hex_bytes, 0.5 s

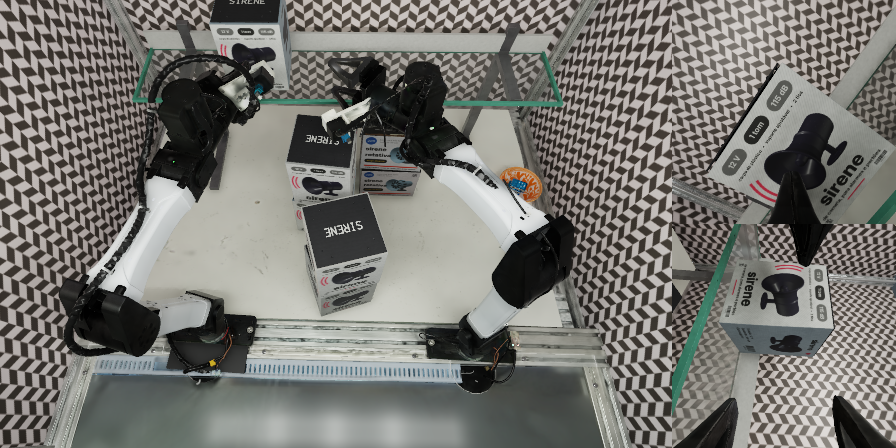R 4 511 577, -80 1 61, -6 -100 -6, 63. L -173 494 585, 30 -3 95, 56 81 -15, 0. Camera 919, 0 89 46, 100 0 0

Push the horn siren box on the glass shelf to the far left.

8E475A4DC8028C881A30EAFBB8B8CB9955E241BFFF
